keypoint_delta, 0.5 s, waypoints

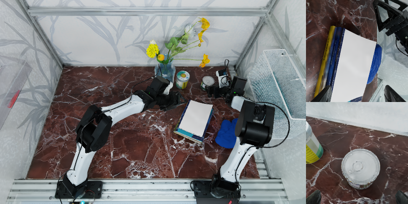R 349 834 621, -27 54 80, 95 1 31, 91. L 136 789 473, 80 58 17, 60 -80 -8, 69. Camera 921, 0 85 52, 100 0 0

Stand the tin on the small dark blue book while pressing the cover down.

R500500500496500499504500501 L490491498501505497492509495
